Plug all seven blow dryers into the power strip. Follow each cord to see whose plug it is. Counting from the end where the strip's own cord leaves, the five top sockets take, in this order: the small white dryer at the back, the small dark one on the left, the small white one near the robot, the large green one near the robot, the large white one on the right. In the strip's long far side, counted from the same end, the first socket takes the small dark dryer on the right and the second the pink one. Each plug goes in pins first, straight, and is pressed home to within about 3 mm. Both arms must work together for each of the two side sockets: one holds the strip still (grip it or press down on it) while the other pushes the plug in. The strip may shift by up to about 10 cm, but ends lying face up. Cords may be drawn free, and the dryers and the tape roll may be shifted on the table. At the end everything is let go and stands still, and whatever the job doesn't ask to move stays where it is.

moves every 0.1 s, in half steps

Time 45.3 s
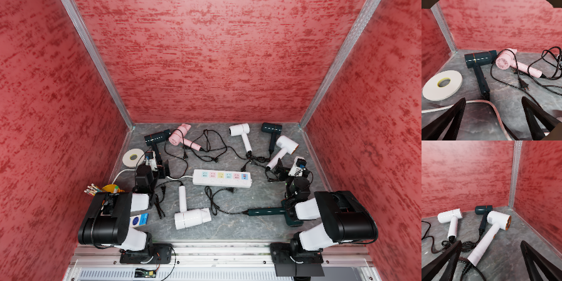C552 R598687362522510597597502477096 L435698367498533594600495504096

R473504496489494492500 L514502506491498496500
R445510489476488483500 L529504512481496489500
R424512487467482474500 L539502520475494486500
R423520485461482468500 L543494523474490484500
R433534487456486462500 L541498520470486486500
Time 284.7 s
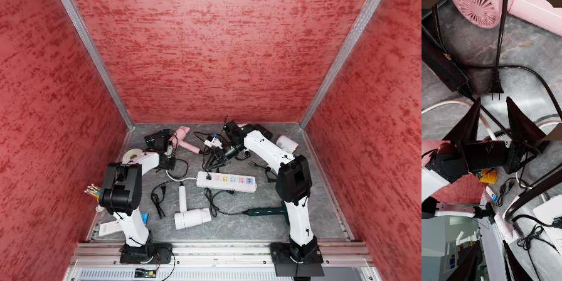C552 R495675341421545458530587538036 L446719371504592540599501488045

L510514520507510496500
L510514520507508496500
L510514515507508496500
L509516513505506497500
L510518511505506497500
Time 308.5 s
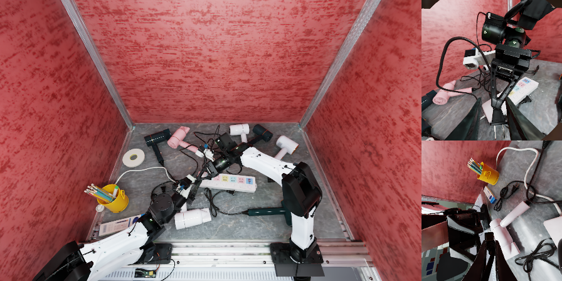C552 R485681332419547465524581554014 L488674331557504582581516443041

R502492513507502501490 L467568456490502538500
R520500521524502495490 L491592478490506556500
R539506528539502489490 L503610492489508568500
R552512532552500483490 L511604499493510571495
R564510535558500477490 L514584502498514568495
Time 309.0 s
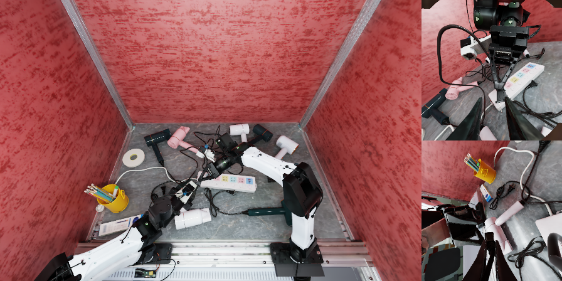C552 R488683333422554469525573564014 L486683329555517582574537443038

R572508536561498474490 L518560504505516563500
R574512532560494472490 L519542506509518558500
R576522531558492469490 L520538508511520557500
R576528531556488465490 L519538506510520555500
R574534532554488461490 L520538508510522555495
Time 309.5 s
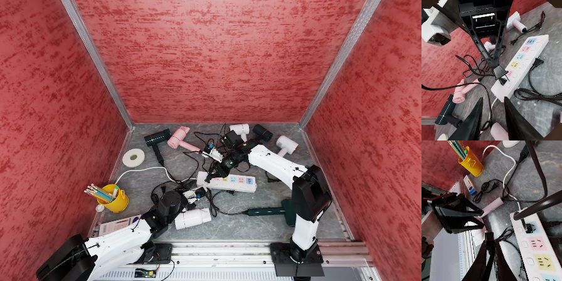C552 R498686338431571483527546584014 L489691332552531579552562441036

R573534533554486461490 L520536508510522555495
R569536535552484461490 L518536509509524554495
R567536536552484461490 L519538506507524555500
R562542538551484459490 L516542505506524555500
R560546539550482457490 L517544503506526555500
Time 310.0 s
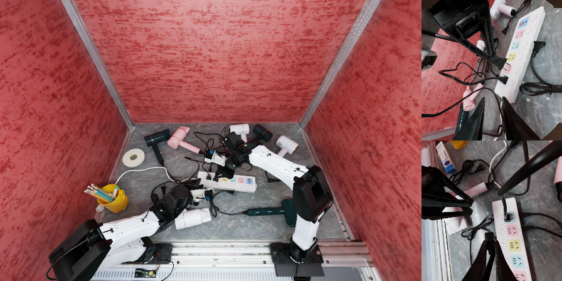C552 R506694343448585497522518596014 L492695336550539577525579443031

R553546543548480458490 L513548503504526556500
R543548546547480461490 L512550501503526555500
R533540535537486468490 L507544496499522543500
R520544530527492473490 L506542495498520541494
R510542529518496478490 L506540495497520538495
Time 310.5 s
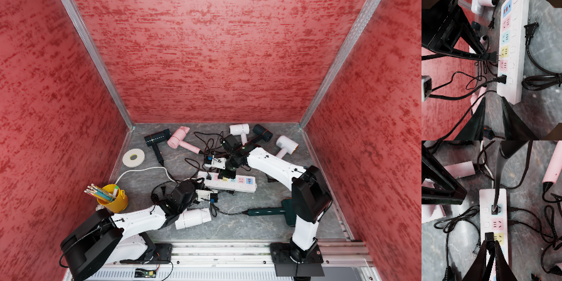C552 R510700347461592509512495599014 L494699338548547575499585448027

R505542527513498482490 L506540495495520538500
R505532524512500485490 L503538492493516530500
R501518524512502489490 L501538488492516529500
R498510523512504492490 L501540488491514527500
R494514523510504493490 L502538490491514527500
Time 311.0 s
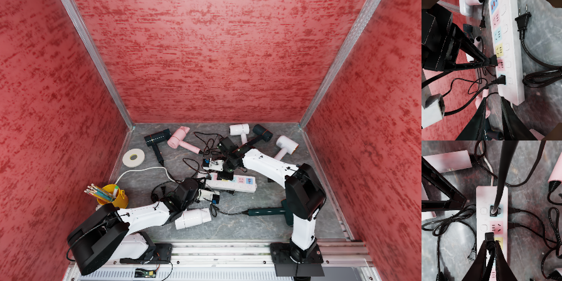C552 R509704348464593510509493599014 L495701340546550573484586451026

R494516523510504493490 L504538489491514527500
R494516523510504493490 L502538490491514527500
R497512521508506494490 L500536487491512522500
R501508520508506494490 L497534486488510517500
R505506520507506492490 L496530484488508513500
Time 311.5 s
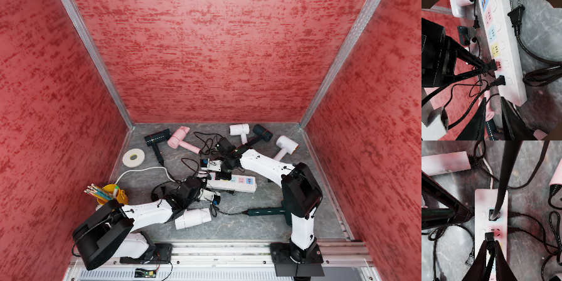C552 R507706349464593510508492599014 L496703341544553572474585453026

R505506520507506492490 L496528484488506511500
R505506518507506492490 L498528483488506511500
R508506516507506492490 L498528483487506509500
R509506513505506493490 L496526484488506508500
R507506510504506496490 L495522487490504507500
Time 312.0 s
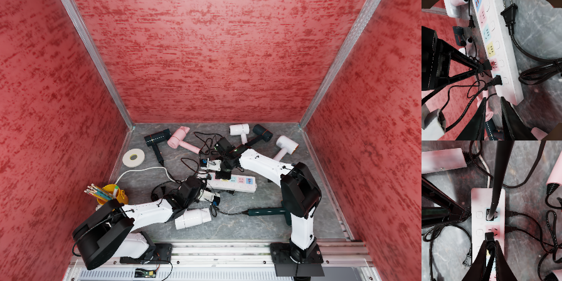C552 R507706350467593513509489599014 L495705340543557570470582451026

R504504507 L499514489493504504500
R502502504 L501508493
L501502497
hold
hold
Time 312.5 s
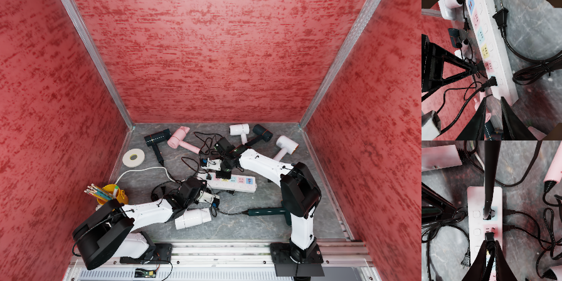C552 R508707351468594515511488599014 L495707338543560568468580449026

hold
hold
R496500497500500504490
R496500496502500508490
R495498494504500512490
R494494492505498513490
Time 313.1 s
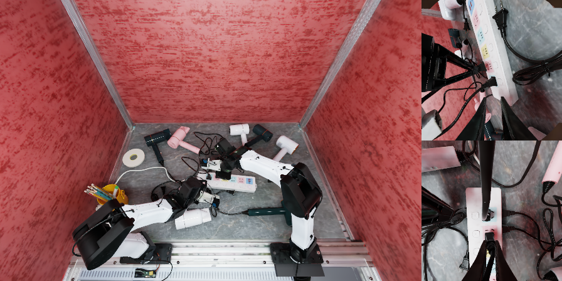C552 R508707352466593517512486598014 L495707338543560567468580449026

R494494492504498512490
R491494491502498513490
R493496490500498509490
R495496489499496507490
R496496488498496505490
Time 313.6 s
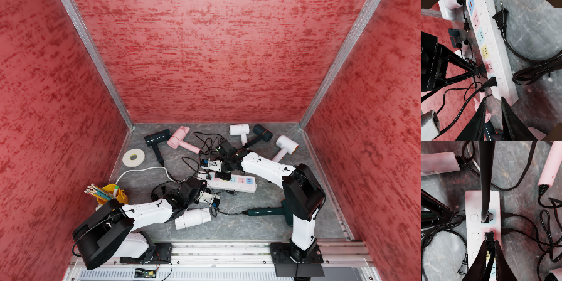C552 R507707352462591520513484598014 L495707338544560567468580449026

R498496487497496504490
R498496487
R498496487
R499496489
R499496489
